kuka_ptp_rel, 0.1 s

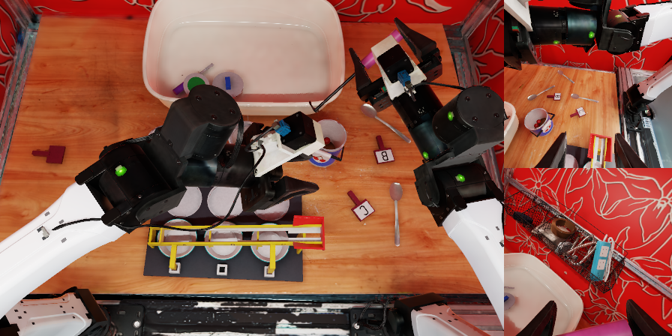R joints 13 68 55 18 -14 -32, 389 -178 382, 89 44 9, 33 -78 54, 66. L joints -51 81 84 -31 29 12, 193 -71 341, 11 -90 -42, -99 -14 4, 41. Camera -12 18 860, 38 -3 -93, 1 -100 3

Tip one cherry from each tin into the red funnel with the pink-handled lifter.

R: PTP_REL {A1 -0.88, A2 -2.72, A3 -1.95, A4 0.66, A5 -2.41, A6 -1.00}
R: GRIP(55.5)
L: PTP_REL {A1 -0.02, A2 -0.09, A3 -0.13, A4 0.29, A5 -0.12, A6 -0.04}
L: GRIP(40.3)
